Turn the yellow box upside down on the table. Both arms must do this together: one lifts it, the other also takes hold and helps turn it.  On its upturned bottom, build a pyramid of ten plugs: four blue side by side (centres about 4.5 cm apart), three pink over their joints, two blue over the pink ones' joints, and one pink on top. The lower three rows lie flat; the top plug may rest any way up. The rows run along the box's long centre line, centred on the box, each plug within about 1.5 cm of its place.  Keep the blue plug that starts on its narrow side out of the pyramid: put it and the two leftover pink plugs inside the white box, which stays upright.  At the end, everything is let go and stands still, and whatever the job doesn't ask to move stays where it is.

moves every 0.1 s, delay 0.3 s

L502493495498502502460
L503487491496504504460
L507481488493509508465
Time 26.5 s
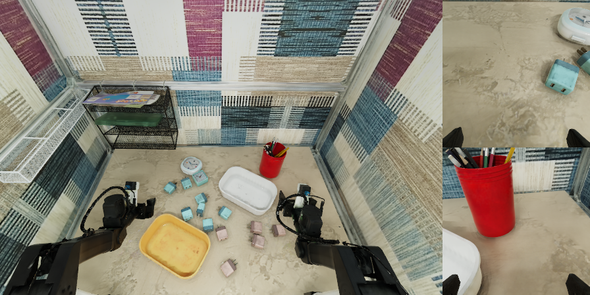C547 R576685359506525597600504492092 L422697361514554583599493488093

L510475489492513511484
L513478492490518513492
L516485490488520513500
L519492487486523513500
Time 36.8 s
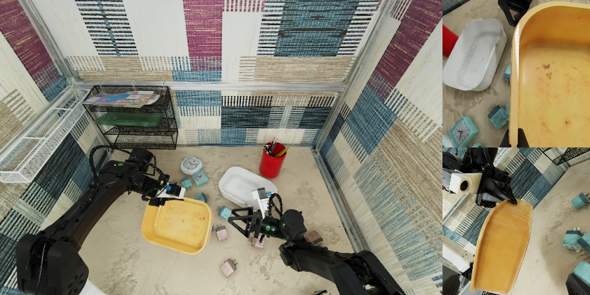C547 R510665327404498526516575564092 L469662341576565503476532408006

R488495500499490502500 L497486508510497493495
R488494500499490502500 L498485508510497494495
R488493500500491502500 L498485508510497494495
R488494500500491502500 L498484508510497494495
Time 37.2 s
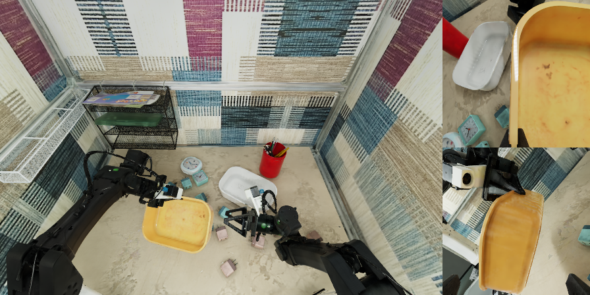C547 R506665326401497516508578562092 L468661341578562509481538409006

R490495499500492502500 L498485509510497494495
R493495499500494502500 L498486509509498495495
R496495498501496501500 L499486509508498495495
R497494499502497501500 L499487508507499496495
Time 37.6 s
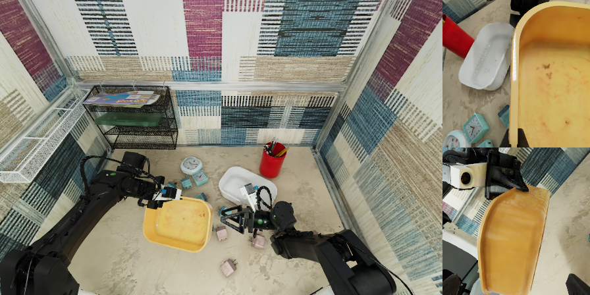C547 R503665326400496509502580560092 L467660341579559513484541410006

R497494500502498501500 L499487507507499496495
R497494500 L499488506506500497495
R498496500 L500492504504500498495
R499498500 L500497502
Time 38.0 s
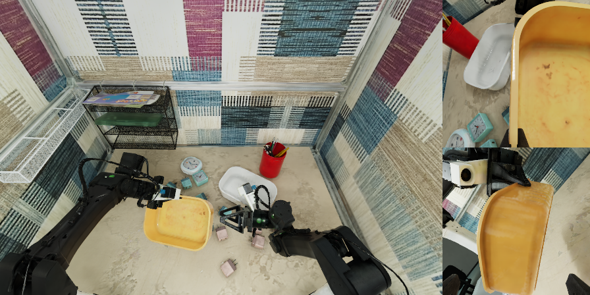C547 R502665326400496506500580560092 L467659342580557515486544411006

hold
hold
hold
hold
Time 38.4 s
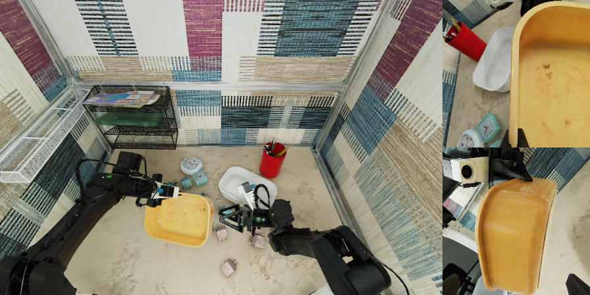C547 R502663326400495504499579561092 L467657343582555518487548413006

hold
R494501502
R488501503
R483501503
R482502503
R484502503499503500500
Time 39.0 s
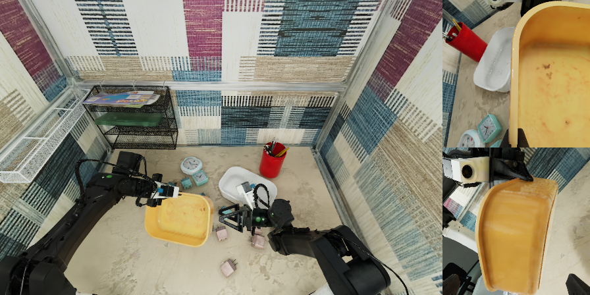C547 R501663326400495503498579561092 L467657343582554518487548413006

R486503504499504500500
R489503504499504499500
R493502506499504499500
R494502505500503499500
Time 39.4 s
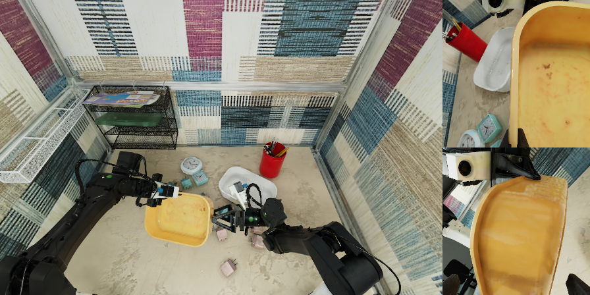C547 R495663325400494501496579561092 L467657343582554518487548413006

R493502505500503499500
R492503503
R491503503
R494504504500503499500
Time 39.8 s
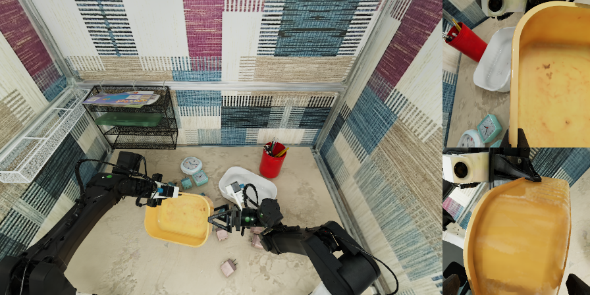C547 R492662325400493502496579561092 L467657343582554518487548413006

R497504505500503499500
R499505505500503498500
R500503504
R500503504
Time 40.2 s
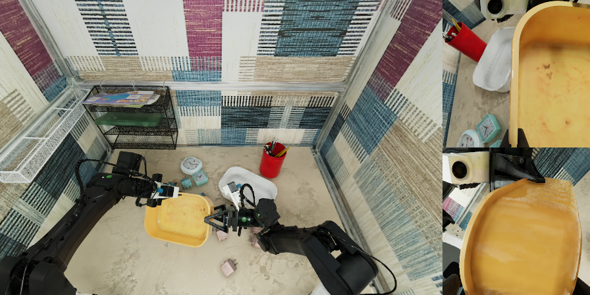C547 R490662325400493502496579561092 L467657343582555518487548413006

R500502503
R500501502
hold
hold
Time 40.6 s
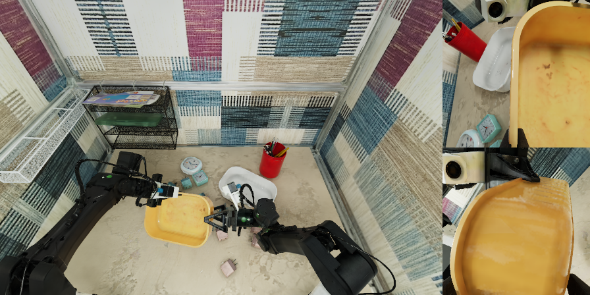C547 R490663326400495503497580560092 L467657343582555518487548413006

R500498500
R500497499
R500497499
R500497499
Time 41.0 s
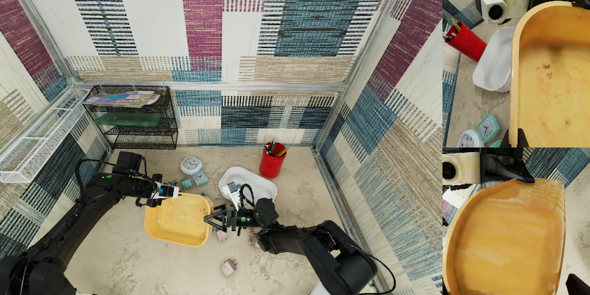C547 R490664326400496505499580560092 L467657343582555518487548413006

R500497499
R500497499
R500498499
hold
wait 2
